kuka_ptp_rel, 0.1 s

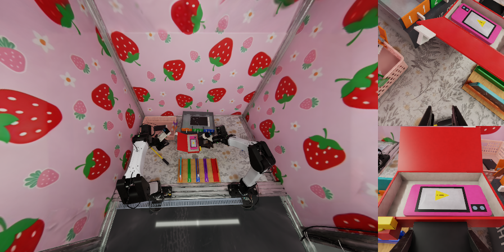R joints 22 101 59 -6 -61 -47, 316 -25 145, -1 94 -35, 100 2 5, 60. L joints 7 75 69 -62 37 52, 285 239 209, 36 -56 -75, -80 -59 6, 23. Camera -119 87 893, 63 -2 -77, -3 -100 0

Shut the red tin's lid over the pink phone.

R: PTP_REL {A1 -0.71, A2 -0.67, A3 0.78, A4 -2.74, A5 -0.69, A6 -1.41}
R: GRIP(19.0)
L: PTP_REL {A1 -0.30, A2 1.48, A3 0.55, A4 -1.64, A5 2.85, A6 4.25}
L: GRIP(22.4)
